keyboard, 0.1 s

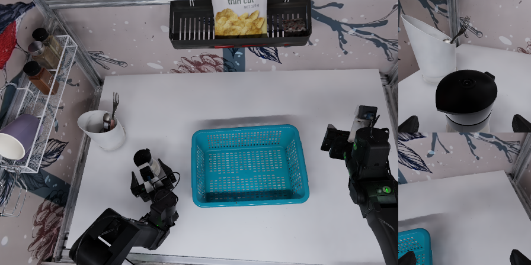R 314 781 375, 13 52 85, 98 5 -19, 85. L -264 948 350, -45 13 88, 89 2 45, 86. Camera 1057, -9 89 44, 99 10 0

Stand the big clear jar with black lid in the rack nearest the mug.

R> x1 L> a4 f4 w6 k1
